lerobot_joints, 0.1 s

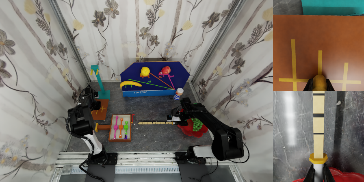R joints 7 80 53 -61 -14 -84, 222 -235 93, 0 25 -97, 100 1 0, 14. L joints 18 106 72 -41 5 15, 377 411 60, 26 1 -97, 0 -100 -1, 21. Camera -119 86 912, 63 -2 -78, -1 -100 1
{"right_j1.pos": 6.8, "right_j2.pos": 79.7, "right_j3.pos": 53.1, "right_j4.pos": -60.8, "right_j5.pos": -14.2, "right_j6.pos": -83.7, "right_grip.pos": 14, "left_j1.pos": 17.8, "left_j2.pos": 105.9, "left_j3.pos": 72.0, "left_j4.pos": -41.3, "left_j5.pos": 4.8, "left_j6.pos": 15.5, "left_grip.pos": 23}

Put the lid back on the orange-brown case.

{"right_j1.pos": 6.8, "right_j2.pos": 79.7, "right_j3.pos": 53.1, "right_j4.pos": -60.8, "right_j5.pos": -14.2, "right_j6.pos": -83.7, "right_grip.pos": 0, "left_j1.pos": 17.8, "left_j2.pos": 105.5, "left_j3.pos": 72.4, "left_j4.pos": -42.1, "left_j5.pos": 4.8, "left_j6.pos": 15.4, "left_grip.pos": 0}
